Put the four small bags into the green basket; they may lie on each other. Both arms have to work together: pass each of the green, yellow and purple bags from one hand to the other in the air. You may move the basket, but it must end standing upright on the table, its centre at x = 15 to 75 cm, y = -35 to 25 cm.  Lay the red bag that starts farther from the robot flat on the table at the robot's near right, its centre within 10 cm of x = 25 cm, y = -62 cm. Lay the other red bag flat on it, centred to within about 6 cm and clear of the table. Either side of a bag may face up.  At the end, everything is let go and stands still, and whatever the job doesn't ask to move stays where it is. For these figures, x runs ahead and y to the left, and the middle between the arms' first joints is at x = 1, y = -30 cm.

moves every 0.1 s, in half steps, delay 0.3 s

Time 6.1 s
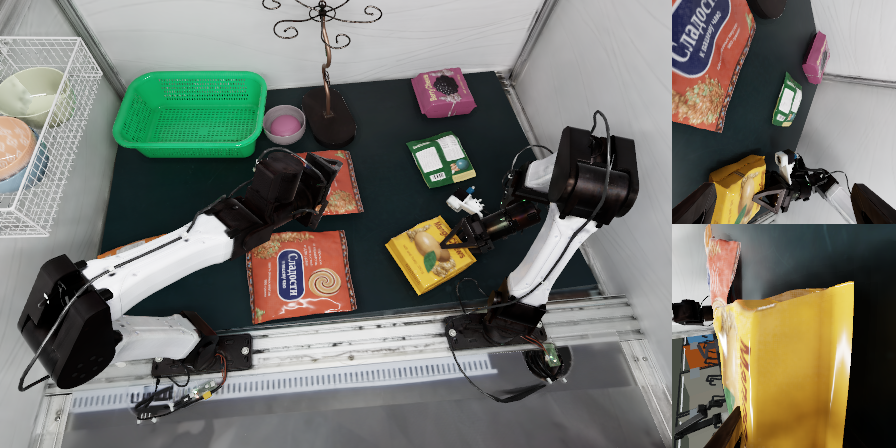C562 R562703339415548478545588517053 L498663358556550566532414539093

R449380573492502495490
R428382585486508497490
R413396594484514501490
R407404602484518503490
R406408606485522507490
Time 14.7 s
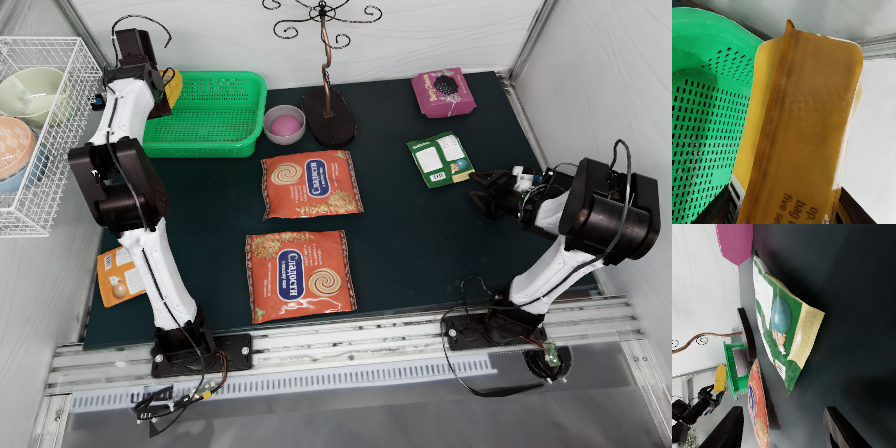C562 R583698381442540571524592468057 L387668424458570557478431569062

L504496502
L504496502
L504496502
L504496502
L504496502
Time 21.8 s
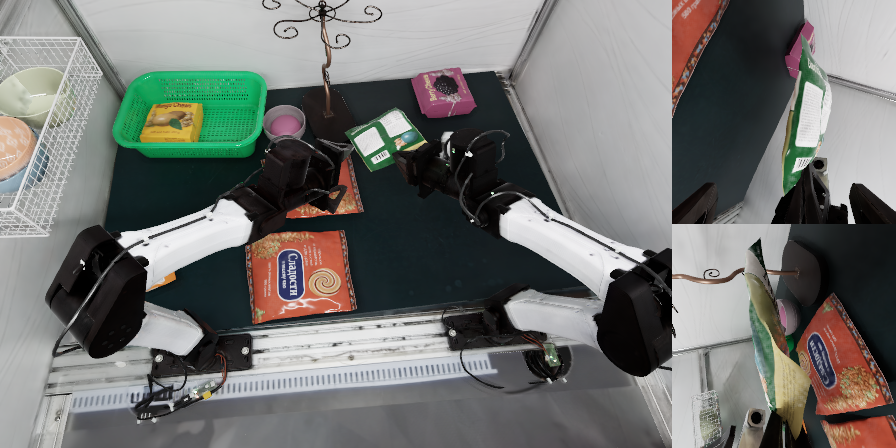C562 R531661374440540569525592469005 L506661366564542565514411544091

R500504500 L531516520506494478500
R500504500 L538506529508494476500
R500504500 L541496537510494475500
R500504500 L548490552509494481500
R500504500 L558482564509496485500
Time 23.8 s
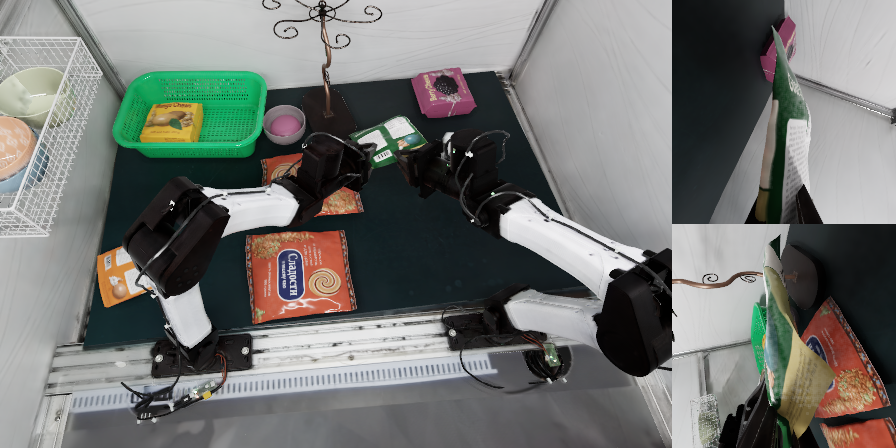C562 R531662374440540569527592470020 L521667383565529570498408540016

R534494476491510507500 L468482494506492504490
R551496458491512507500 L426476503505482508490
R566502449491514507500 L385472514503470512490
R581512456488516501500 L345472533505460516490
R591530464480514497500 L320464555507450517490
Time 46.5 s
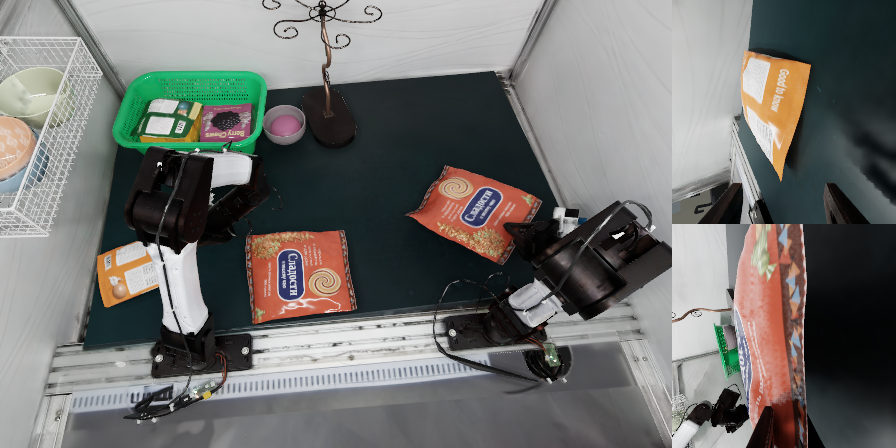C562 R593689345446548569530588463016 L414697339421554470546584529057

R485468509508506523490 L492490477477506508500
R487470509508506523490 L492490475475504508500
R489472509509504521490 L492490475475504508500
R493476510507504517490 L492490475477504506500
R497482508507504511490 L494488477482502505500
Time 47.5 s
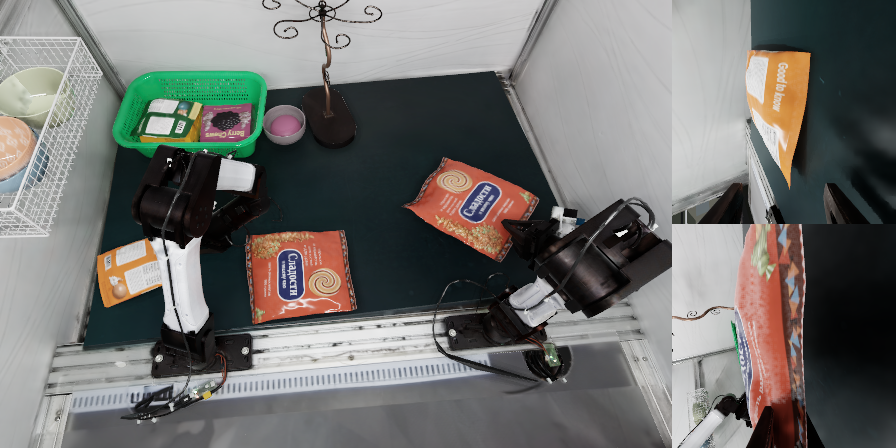C562 R591686346443540572521592466016 L412699336417547468544588517057

hold
R504502500
R504502500
hold
hold
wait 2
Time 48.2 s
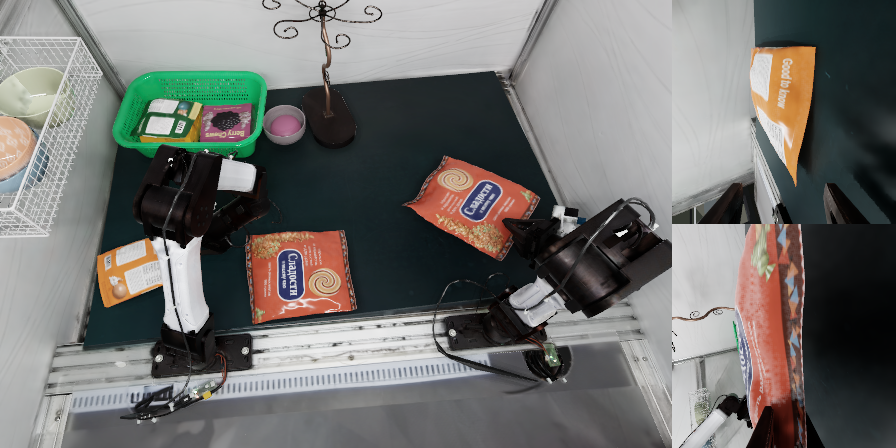C562 R591685346443539572521592466016 L412698336417545468543589515057

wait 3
R504518496 L488514495
R509536493496500500490 L475526490
R509552493494500500490 L459536485
R507564492492500497490 L449540480
R499562490492500495490 L447530484
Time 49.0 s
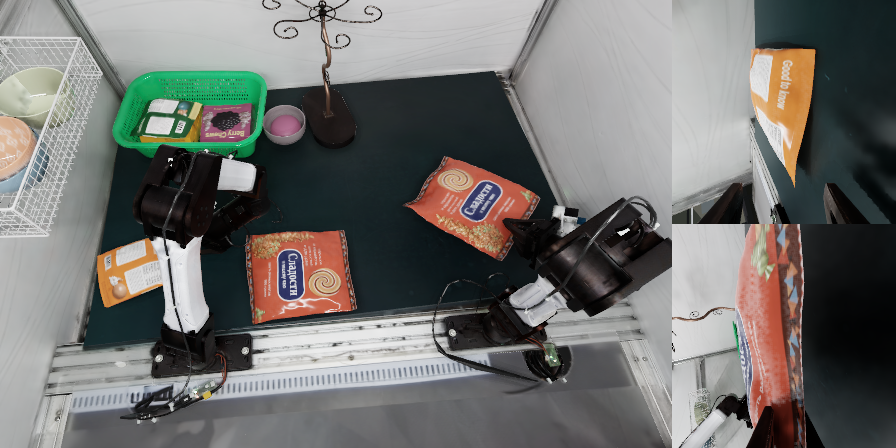C562 R592686346442539572520592466016 L412698336417545468543589516057

R495558490490500495490 L449520488502506498500
R495548490490500495490 L449510490502506498500
R495540490490500497490 L449510490508504495500
R493530489490500497490 L450512492508502495500
R491524489492500499490 L452510493508502495500
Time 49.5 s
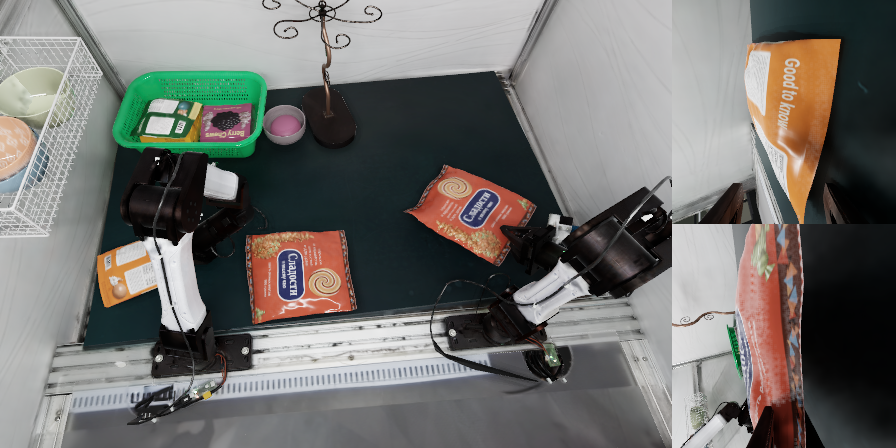C562 R593695346443540572520591465016 L402702331416543466541590513056

R489516489492498499526 L470514502508504497481
R491512491492498499526 L486518505508504497481
R488508493492498499520 L495516510506504498471
R488506493490498497500 L497514508506504498481
R493506485492496495500 L500514504504504500472
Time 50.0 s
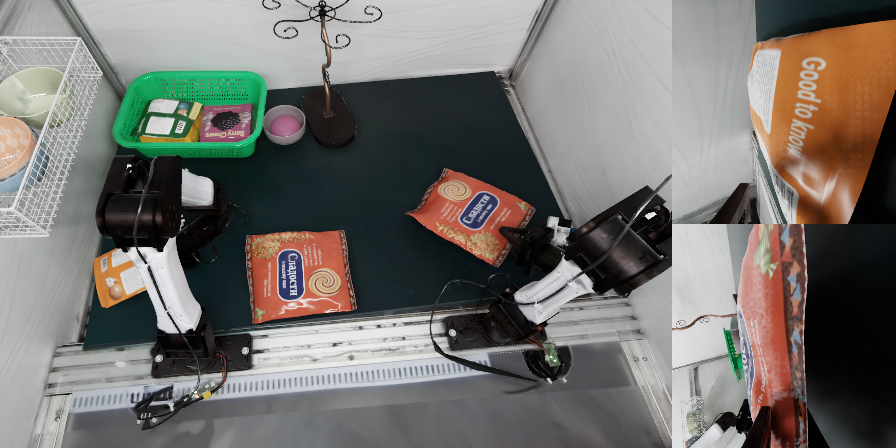C562 R594697346444540572519591464030 L394704328417545466542589514042

R499506480492496493500 L500516502502502500479
R506508470492496495500 L502516502504500498486
R511508465492496495500 L504520500504498496487
R513510459492492493500 L510496507508504497487
R507512452491490491500 L513472511510510497488
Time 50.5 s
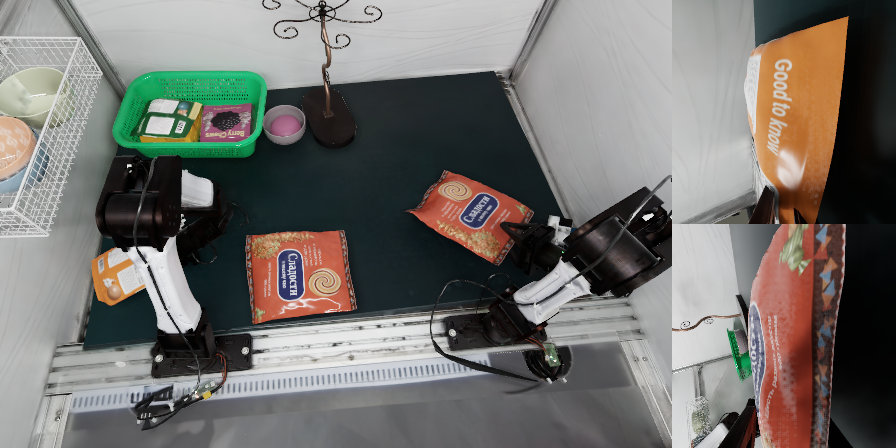C562 R594695346444540573517592464040 L393704329416543468542590513013

R506512446489486491500 L520428527514524501490
R504512440486484493500 L525388546520538507490
R483490453486474493500 L528360562519552513490
R458466467486466493500 L521348570515562521490
R405456489485448491512 L517364571510562523490
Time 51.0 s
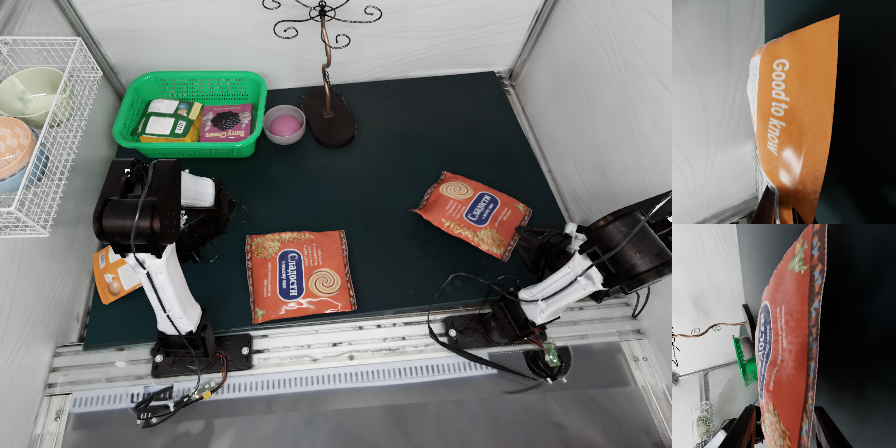C562 R601693342449538577516592465040 L395699331414545475542589514012

R365454505485436489512 L513380573510558523490
R341470507483432491513 L511406573511550521490
R345488503482440495507 L511422569511546521490
R356510496482448497509 L513432569511544519490
R370524495484454493506 L515430573515544515490
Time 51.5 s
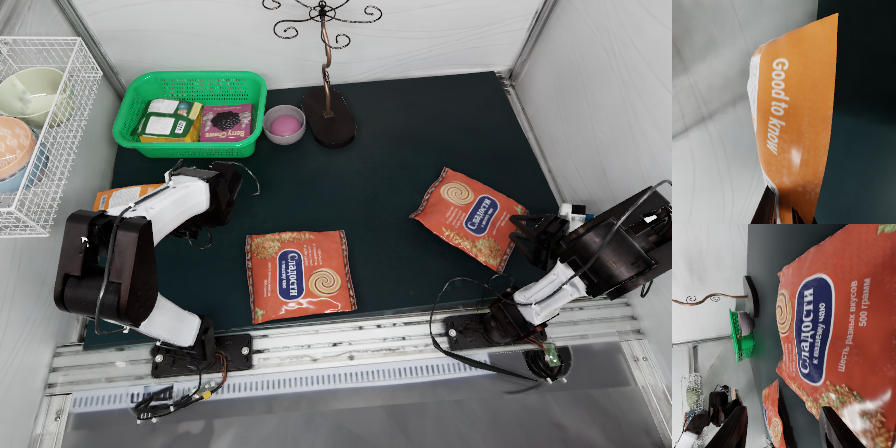C562 R591683344435540565530592474053 L400675343409541512542590511012

R380534496487458491508 L518424583519546513490
R386538502491462487506 L521420594523550510490
R388546502495464488506 L528418614524562506490
R389548506499466488500 L535414633526574502490
R391550510505470490500 L540416649524584502490
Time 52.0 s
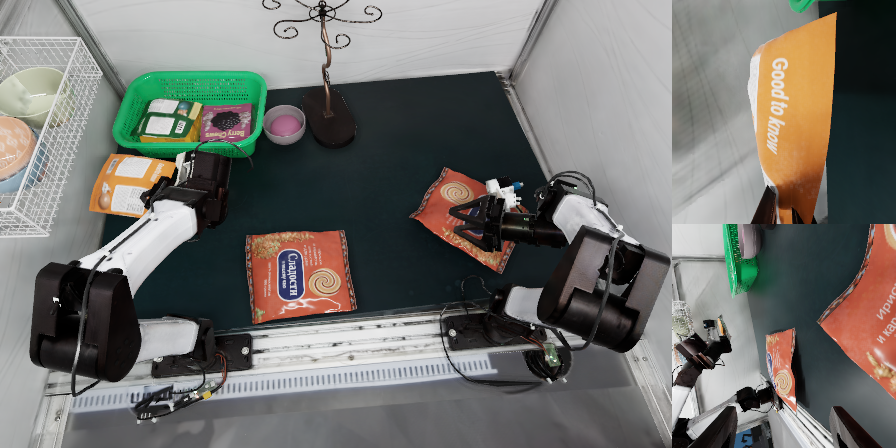C562 R558679344413539530537592486067 L403666353414534537536593500012

R391552512509472491500 L547416660524592502490
R395560513511476493500 L554428668520598503490
R397562515515480493500 L562432677520602503490
R414560520519488493500 L568442679518604507490
R430556523524494496500 L572448678517606511490
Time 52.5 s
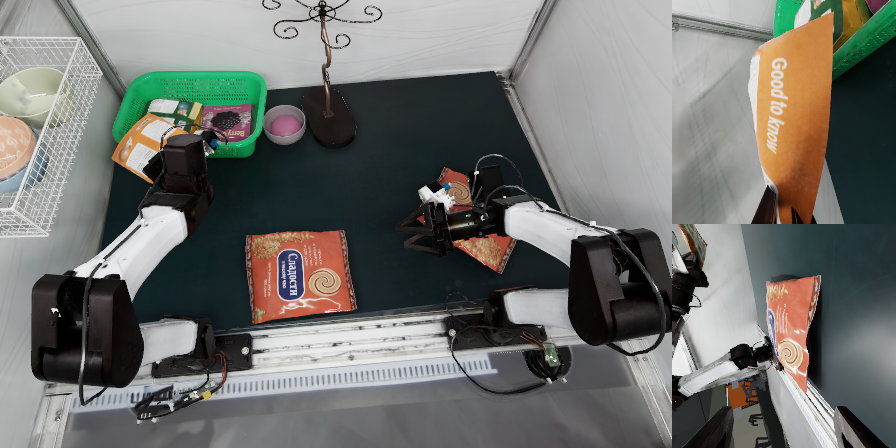C562 R532684337407536494537593493071 L406663373436537567536592483011

R456548533526504494500 L569458661517598515490
R470544534526508494500 L566462647519592517490
R483534535525512492500 L558456616523576516490
R492530533525514492500 L548448594527564514490
R498526532523516490500 L536434561531544510490
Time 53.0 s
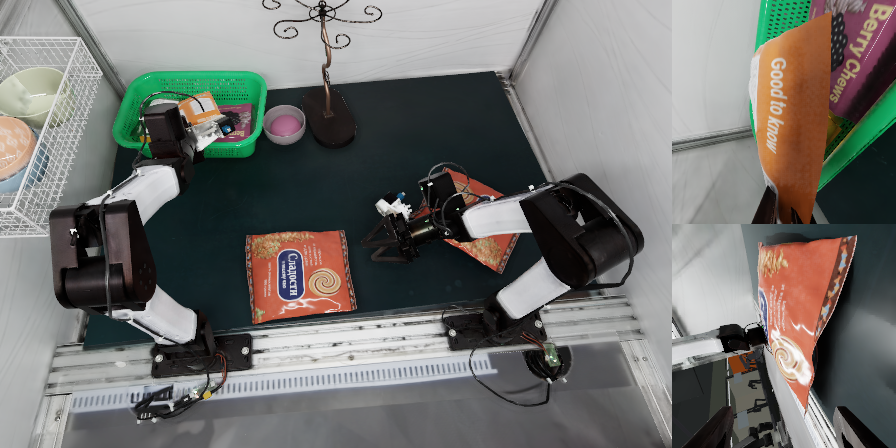C562 R517692333409533476535594497071 L413670402478548585522587456011

R500526530521516489500 L525426542531530508490
R502530526519514487500 L516422531532520506490
R502530524517514487500 L512422529532516504490
R502528524515514487500 L508424529532512504490
R502522522515512489500 L506426528530512504490
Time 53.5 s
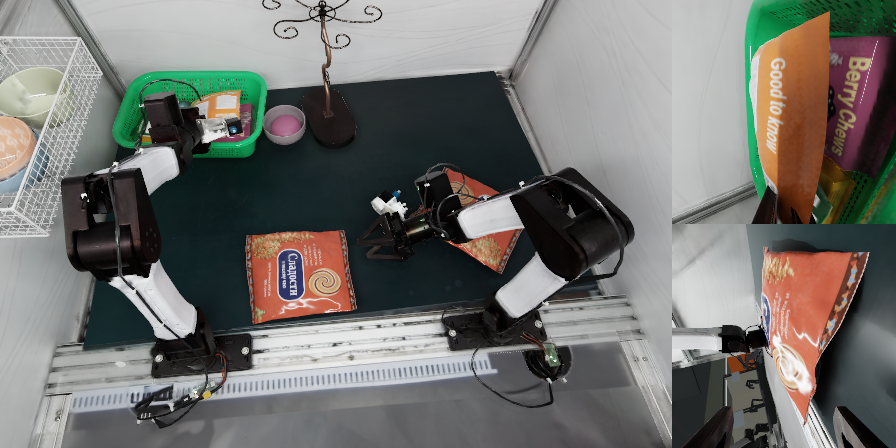C562 R515693334408532477533595500071 L419675412499551586507586450011

R503516520513510491500 L504428526530510504490
R501512516509508493500 L502436522528506504490
R501508512506506494500 L501452516522502502490
R502504506 L499464510516500501490
L500474506510500501490
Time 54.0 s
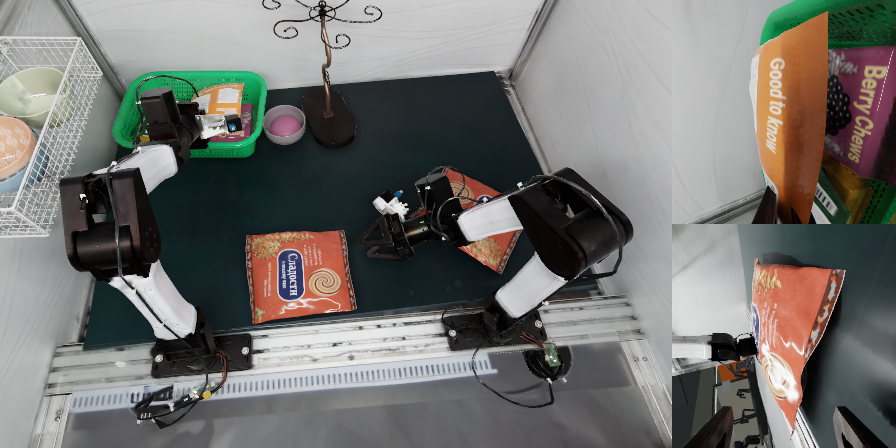C562 R515695336409537482537593503071 L420671414503546589504589454011

L498484502506500500490
L498490500
L498492498
R500498496 L498494498
L498496498
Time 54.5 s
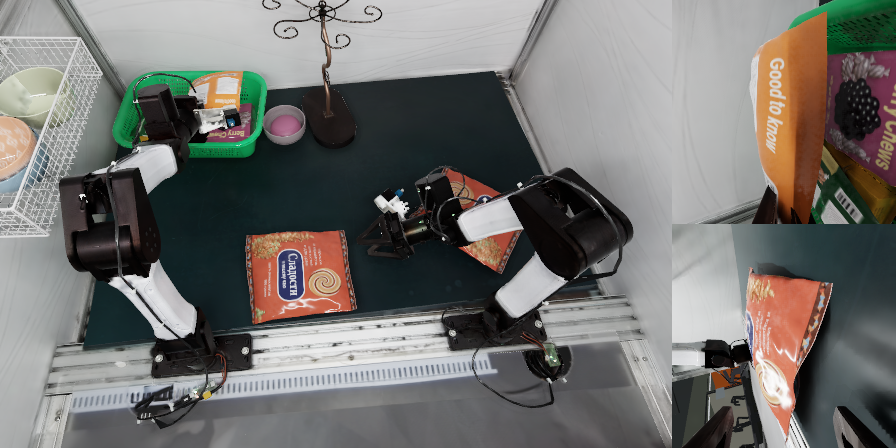C562 R515696337409539485539592504071 L420666416505539592503592461011

L498496498
R498496500
R498496500
R498496500
R498496500 L500504498
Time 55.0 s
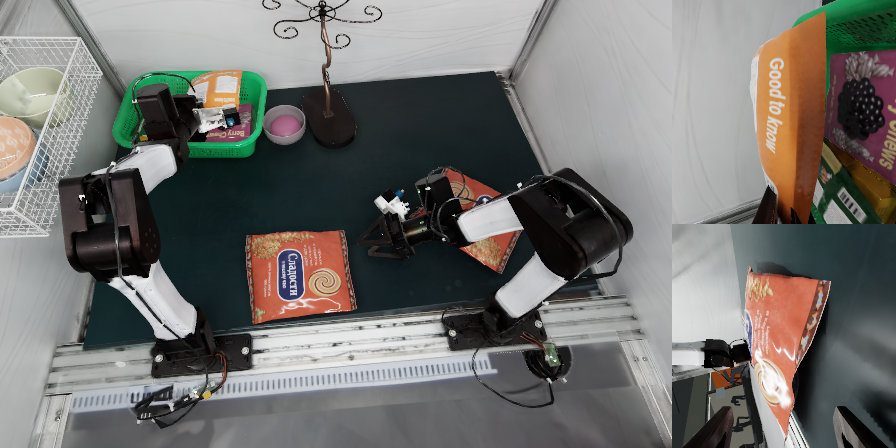C562 R516697337409539485539592504071 L420665416504538592503592462011

R498496500 L500504498
R500496500 L500504498
L500504498
L500504498
L500504498
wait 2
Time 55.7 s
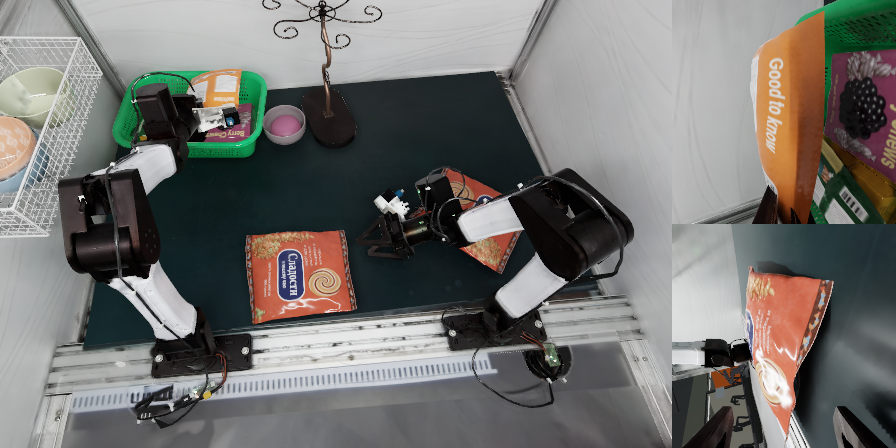C562 R515696337409539485539592505071 L420665416504538593502593462011

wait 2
R490508499 L494518504494502502490
R482516501500498500500 L485534507488504505490
R470526500 L483556511481506507490
R466538502 L487576517475510508490
R458530505 L497594516471512508490
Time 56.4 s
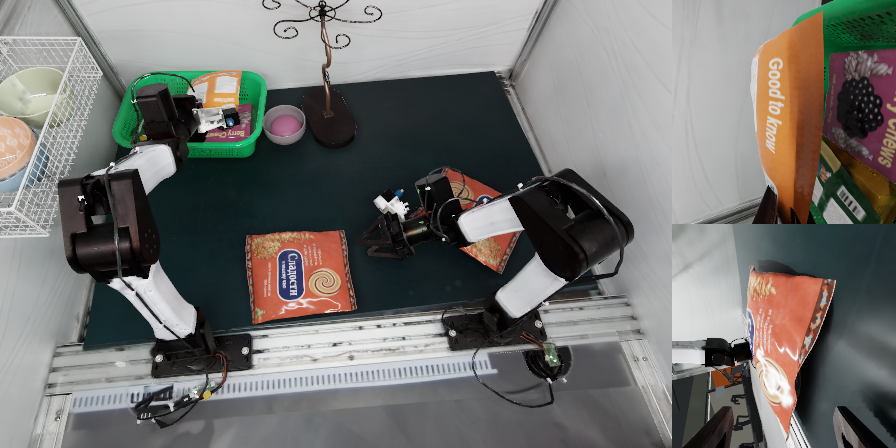C562 R515696337409538485538592506071 L419666416504539592502592461010

R451520509 L505602508469512508490
R445508510502506500500 L508588505474512506490
R441506512502508500500 L508570505478510504490
R437506514500510498500 L506550506486508503490
R437506512500510498500 L506542504490506501490
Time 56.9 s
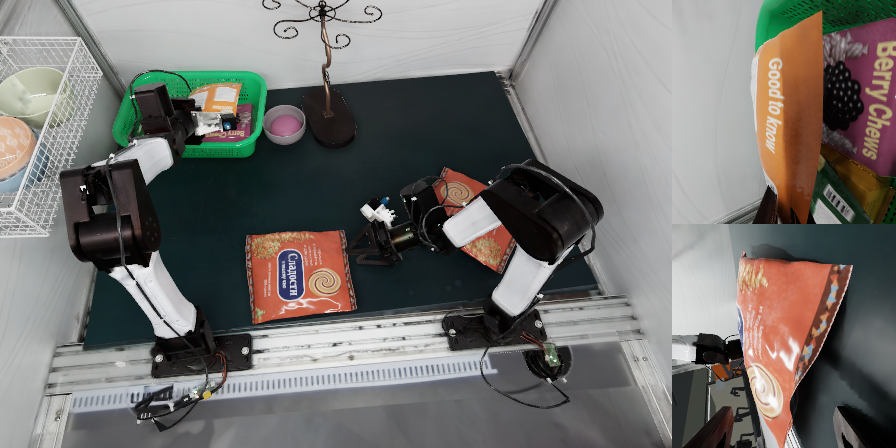C562 R508701333410538480538592506071 L416674418505549587496587451010

R439506514500512498500 L506538504490506499522
R441508514500512498500 L506536504492506499522
R459512515500510498476 L508532507492504499517
R475518514500510498476 L506534506490504499500
R489516515502508500463 L505518488490504499500
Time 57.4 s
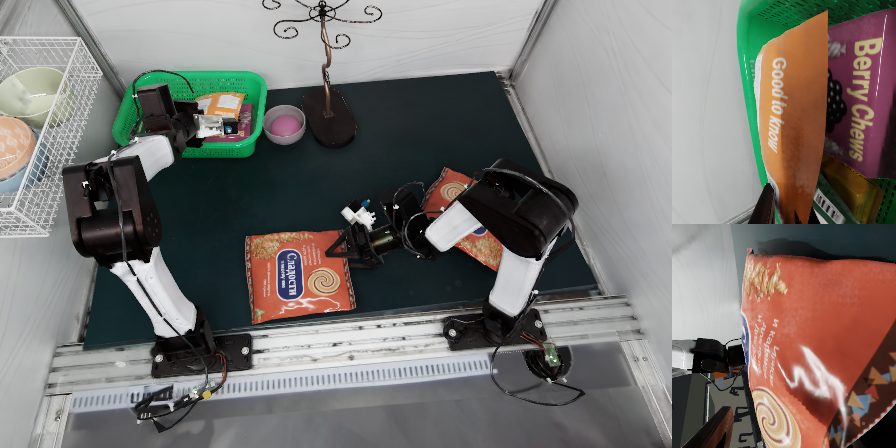C562 R497701332410538479538592507071 L416676418505552585493585448022

R491510517504506504475 L502500468492502499500
R493510516506504506464 L502484448492502497500
R495512514506504504473 L499466434
R495510514504504504478 L508452422
R497510512504504502479 L518454415494504500500
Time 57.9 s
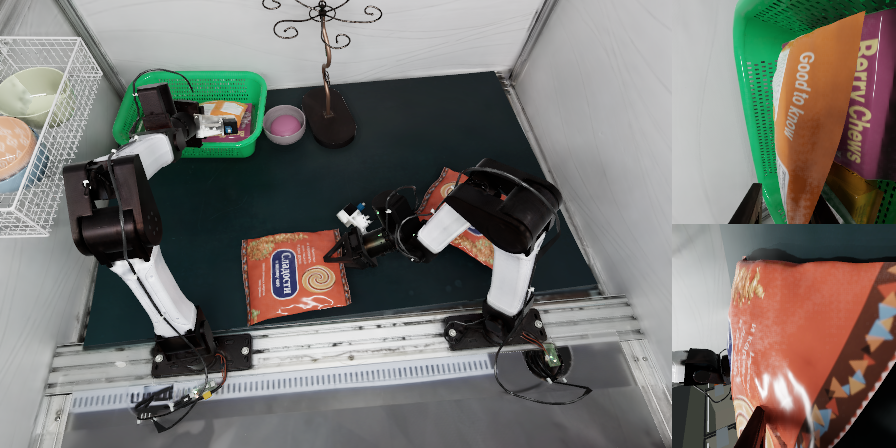C562 R495704332410540481540591504025 L416676417506554584493584446031

R507490515504508500479 L545474403490504499525
R517472517504510500490 L565492396486504499525
R544440527504514500490 L563508408484502499540
R569416539504518500490 L553516428484502497537
R597406551504524502482 L525528454484496497523
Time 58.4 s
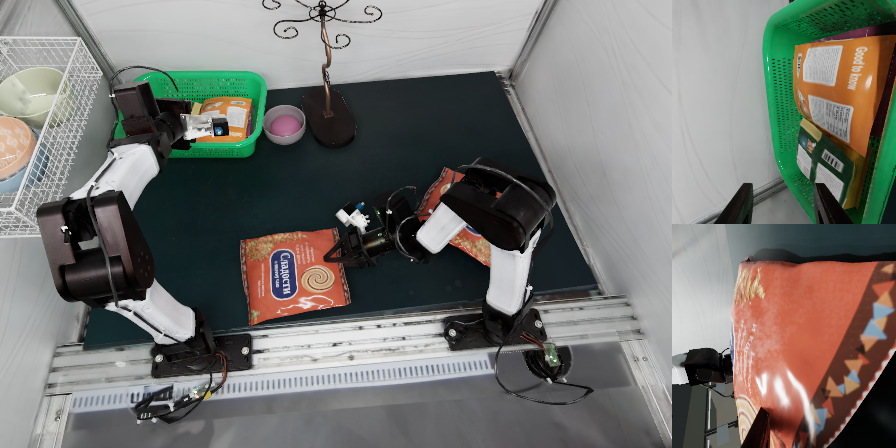C562 R495704332410538481538592505020 L418661404506550586492587451049

R606398554506524506483 L508540470484494497505
R615404542505522508484 L503544482484496499500
R618410530503520510484 L505542484484496499500
R625422519501522510490 L505538486486498499500
R628430511501522512490 L507536488488498499500
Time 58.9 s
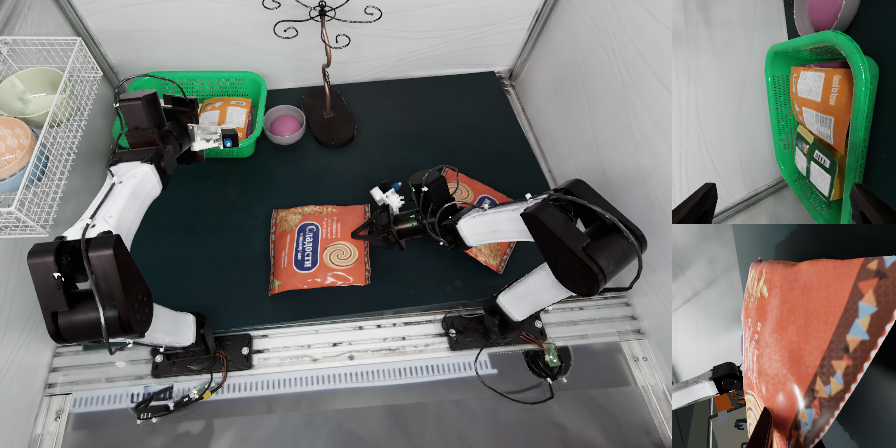C562 R512689342409541499541591498017 L425657394508550586491586450091

R626436507501526514490 L505532490490498499500
R622436505503526514490 L505522492492498499500
R618432504509528517490 L500512498
R618430502513530519490 L500506500
R617440494515534521490
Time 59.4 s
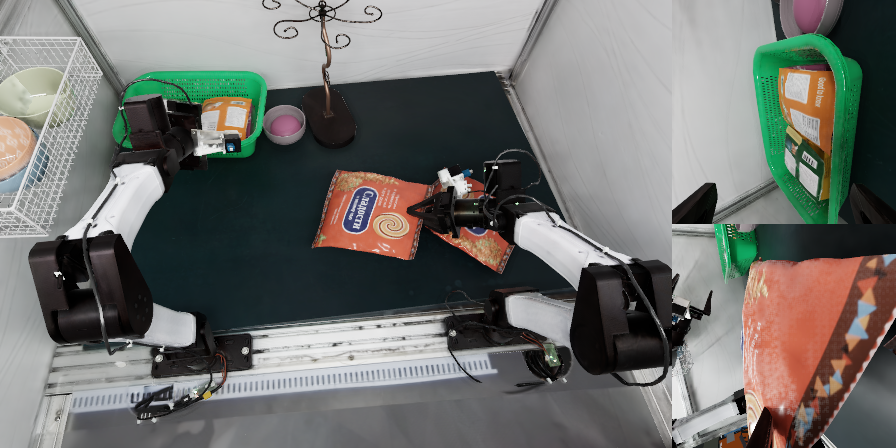C562 R542680350413542526540591485017 L426661393507554584492584446091

R615448488515536521490
R612460482514542523490
R610468478516546523490
R596476477520546523490
R584484480521544522490
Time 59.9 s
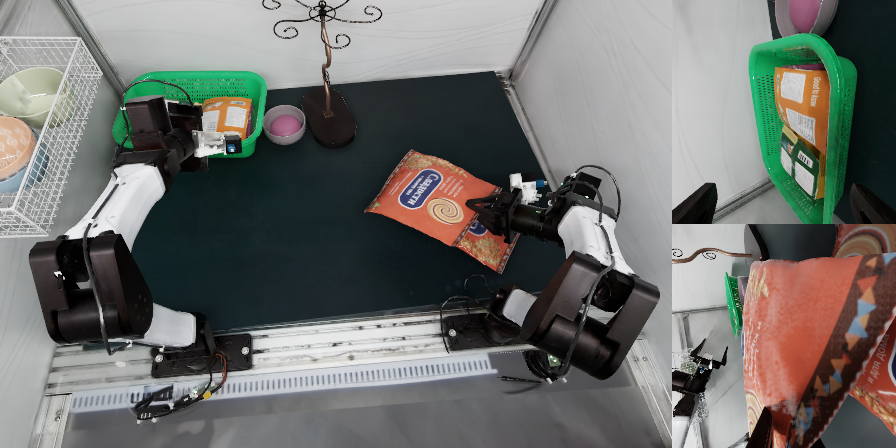C562 R573677352428543555533590472017 L426662392506556583492583445091

R555486488523532520490
R535490492521524520490
R508484499519514521490
R494474504516510523490
R491466507516508523490
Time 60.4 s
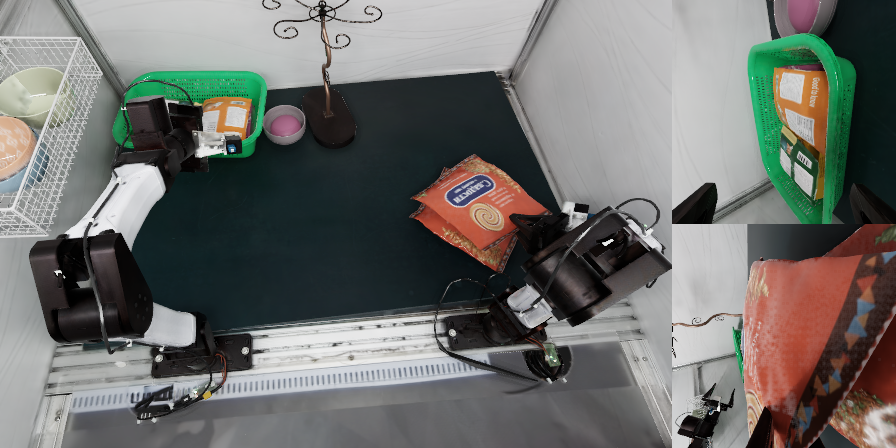C562 R595682346447542574523591465016 L426662392507556583492583445091

R491464509514508525490
R491464509512510527490
R493462510512510527490
R493464510510510525490
R495468510511510521490
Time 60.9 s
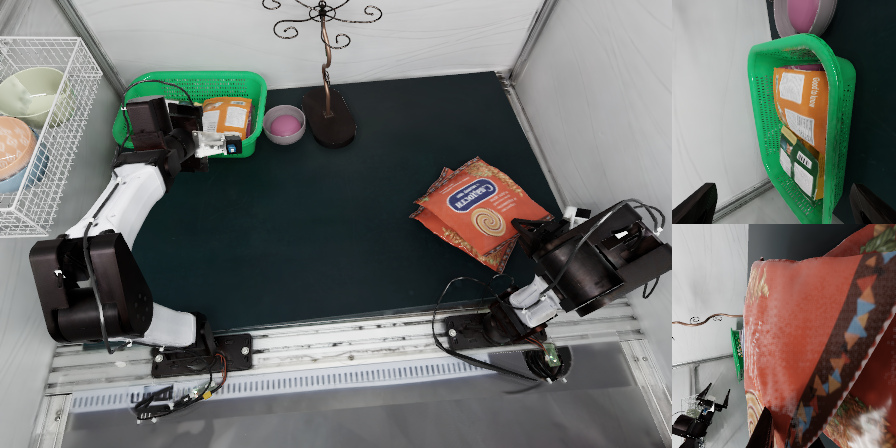C562 R595684345448540575525591468016 L426662392507556583492583445091

R497474510509508515490
R499480508507506511490
R502488506503504508490
R502494502
hold
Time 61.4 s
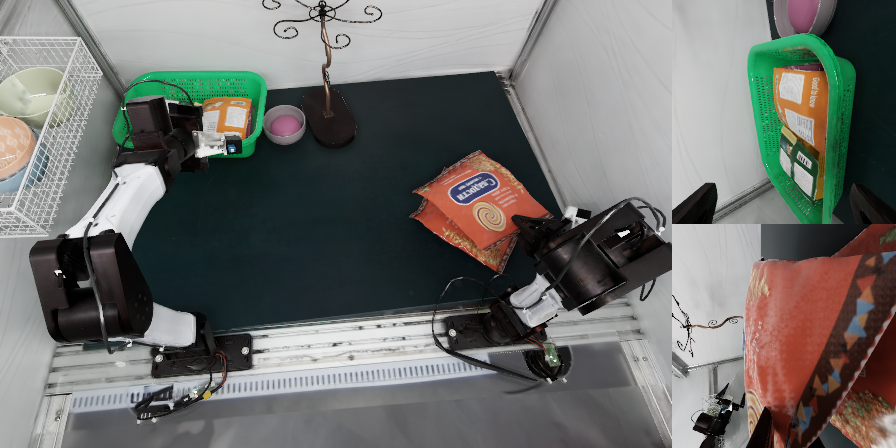C562 R594680346447533578515594471016 L426662392507556583492583445091

hold
hold
hold
hold
hold
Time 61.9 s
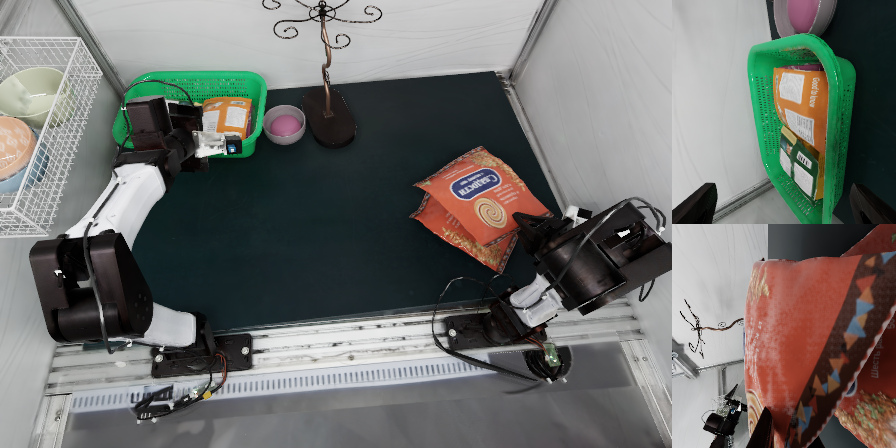C562 R594679346447530579512595472016 L426662392507556583492583445091

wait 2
R502518502
R504538504500496498490
R502554504
R498562502500494498490
R494554500500496496490
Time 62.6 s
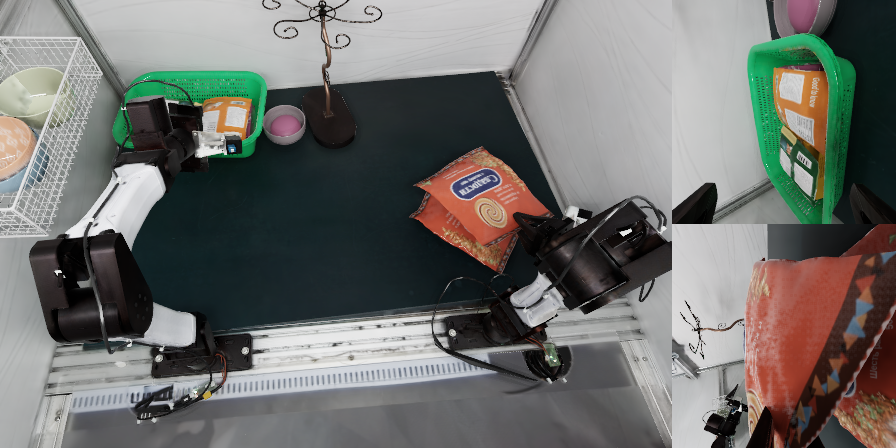C562 R595680346447530579511595471016 L426662392507556583492583445091

R494546500502494494490
R494532500503494492490
R492520499503496492490
R488510497503496492526
R486506497500496494526
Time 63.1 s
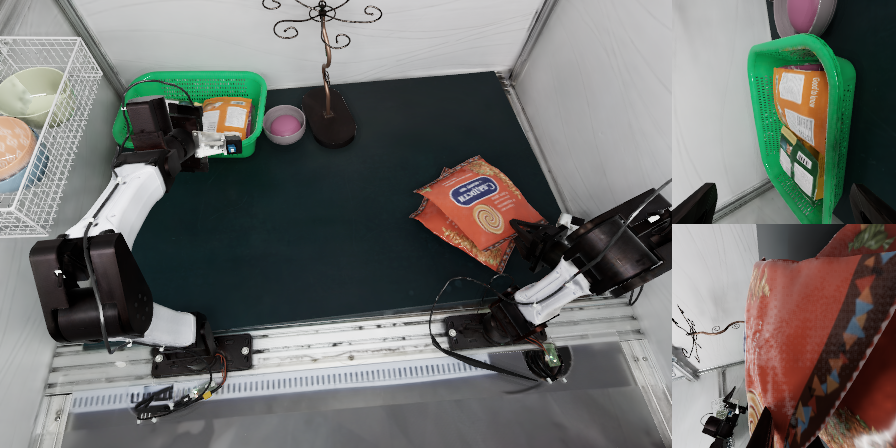C562 R596688347446529579508595470016 L426662392507556583492583445091

R484500499498494496520
R482502497494492494500
R485504491494492494500
R489508483492494493500
R496512478492494493500
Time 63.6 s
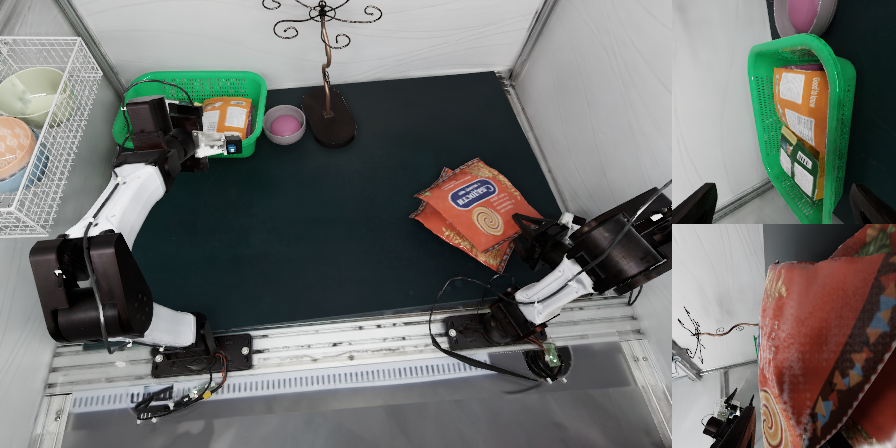C562 R597687348447526581508596474041 L426662392507556583492583445091

R502512474493492491500
R504514468493490491500
R501516464491488489500
R497518456489486489500
R493518451489482489500
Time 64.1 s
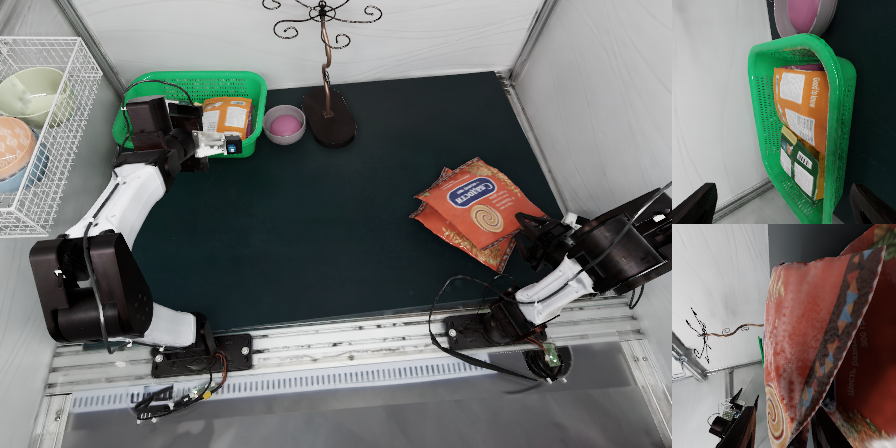C562 R598685347448524582506597475041 L426662392507556583492583445091

R494516445487480491500
R490512441486478493500
R481482455483482491500
R470456468479484488500
R463442479475488486521
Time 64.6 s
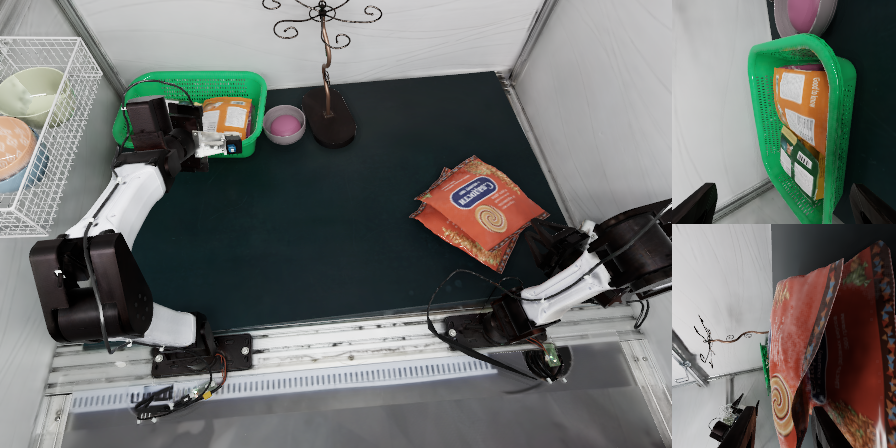C562 R605683343453524585506597476041 L426662392507556583492583445091

R463440485473496488521
R463460485472498498540
R467474488474498502531
R475498488475496506517
R479514486478492504500
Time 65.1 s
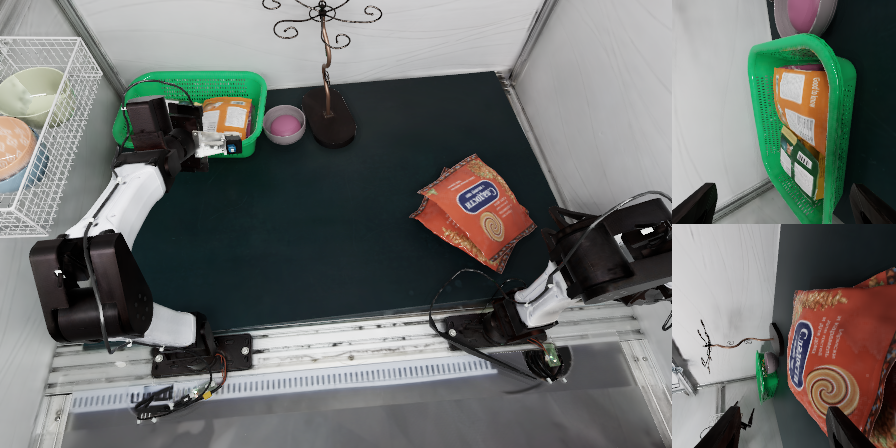C562 R606670341461530587516595474068 L426662392507556583492583445091

R481526487480490501500
R483528487482488497500
R483530487482488495500
R483530487484486493500
R485528487484488493500
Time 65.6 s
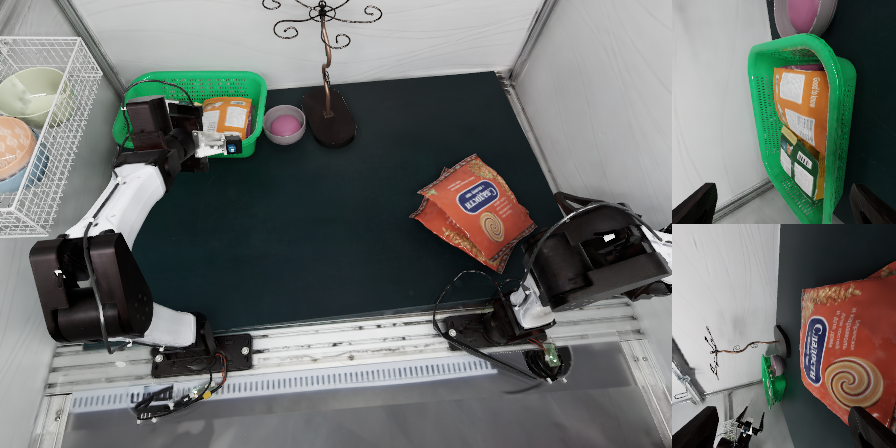C562 R605664341463532587510595470091 L426662392507556583492583445091

R487528487484488493500
R489524487486490493500
R493520489490494495500
R497514492494496498500
R496510496
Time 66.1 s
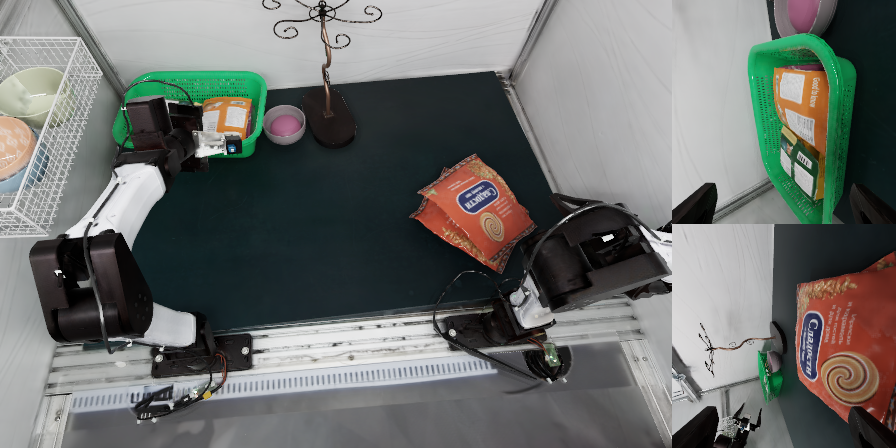C562 R603666340461536585512593466091 L426662392507556583492583445091

R498504498
hold
hold
hold
R506522498502498500493
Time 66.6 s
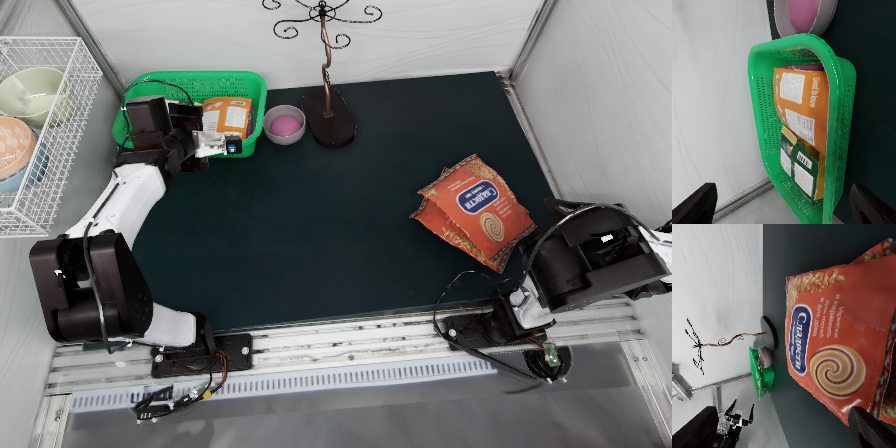C562 R602668339459540582514592463091 L426662392507556583492583445091

R508546499502494500493
R514582497502488500484
R518604495502484496487
R518608495505484490484
R516604495505484486490
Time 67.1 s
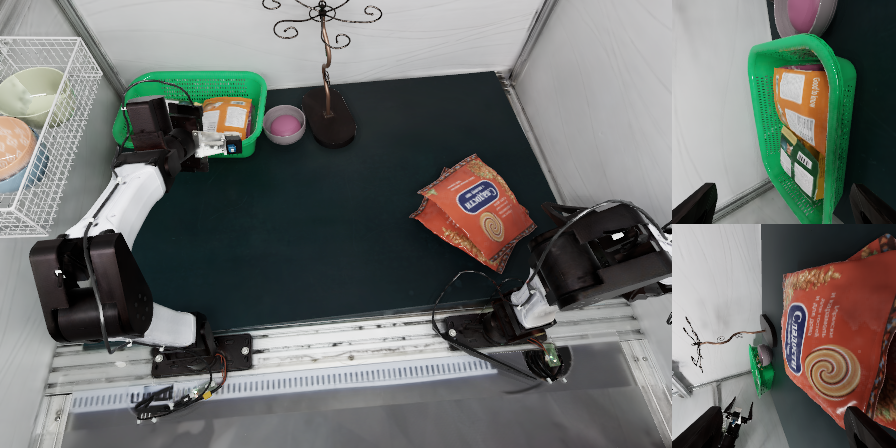C562 R602672339456538581513592464082 L426662392507556583492583445091

R514582497505488482491
R512564499505490484495
R510538499505494486500
R506520498503496492500
R502508498
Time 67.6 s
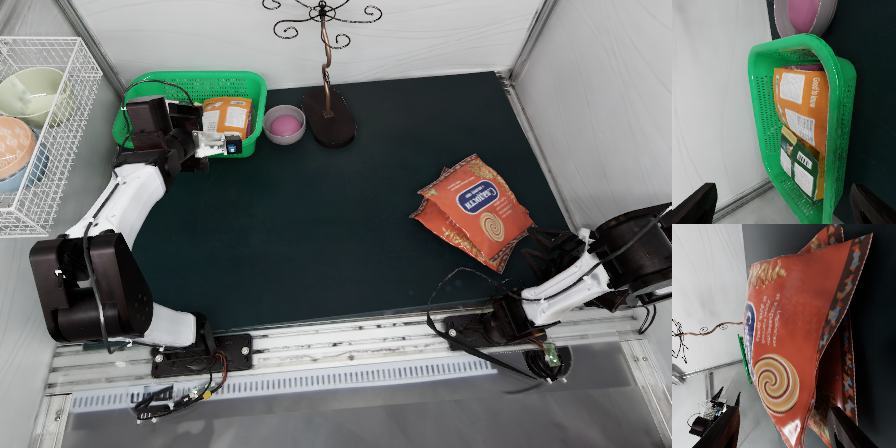C562 R604690338449537578515593466061 L426662392507556583492583445091

R500504500
hold
hold
hold
hold
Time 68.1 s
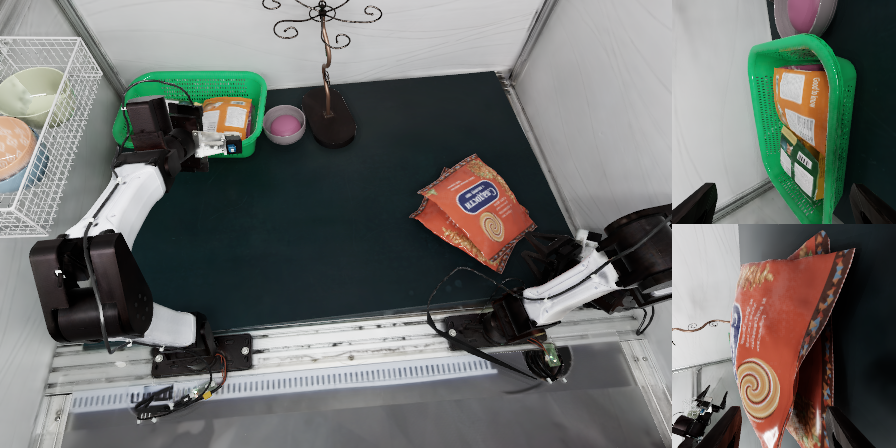C562 R605694338449538577521592468060 L426662392507556583492583445091

hold
hold
hold
hold
R495502508
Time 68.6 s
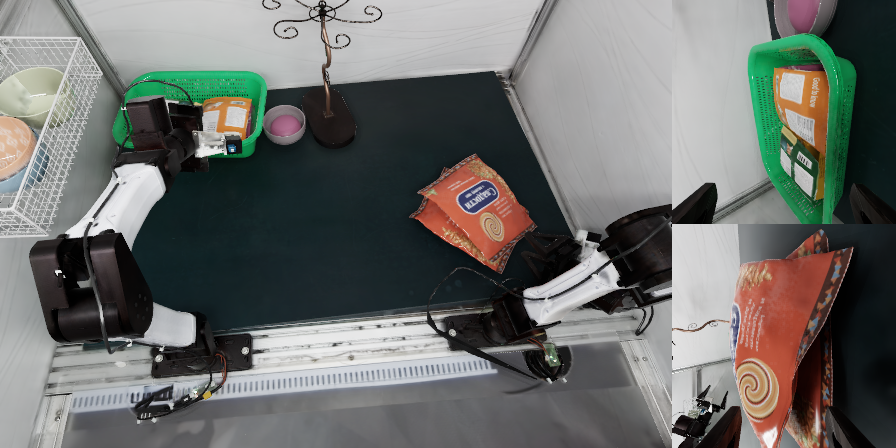C562 R605694338449538577521592468060 L426662392507556583492583445091

R489502517
R484504523
R486500529
R496496532504506496500
R500494534504506496500
R500494532506508498500
R500494532506508498500
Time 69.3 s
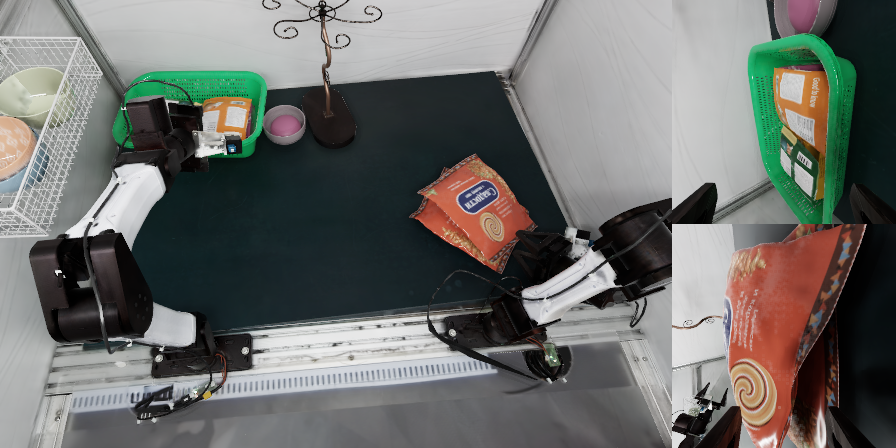C562 R601696340446539575520592466060 L426662392507556583492583445091

R500494530506508498500
R502492530506506498500
R502494528506506498500
R500494528506504498500
R501498520506504498480
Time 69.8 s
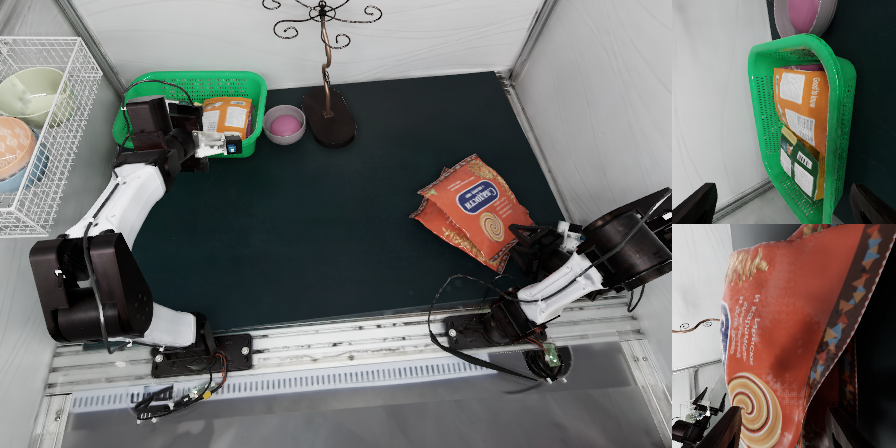C562 R598697344447540575520592465060 L426662392507556583492583445091

R503498516506502498480
R503498510506502498470
R505496510508502499479
R503498508508502499469
R502502506504500498476
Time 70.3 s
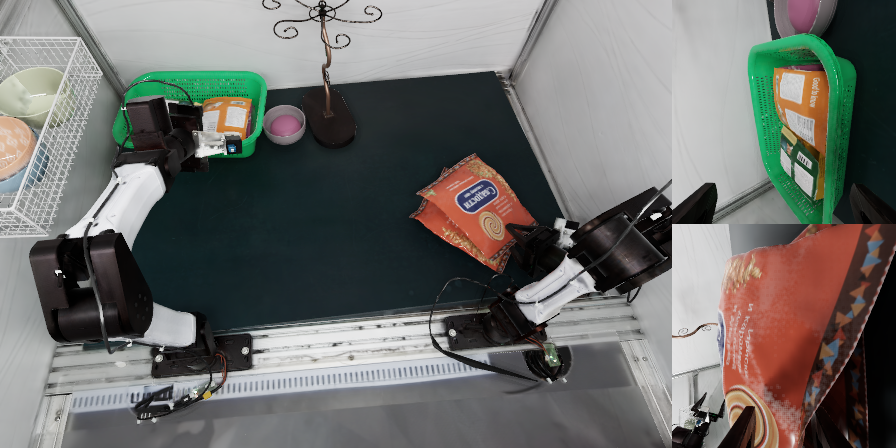C562 R598697347449540576520591465036 L426662392507556583492583445091

R502504504502500498481
R502508502500498496484
R500492500500498494484
R500476500498496494485
R496460500500492494490
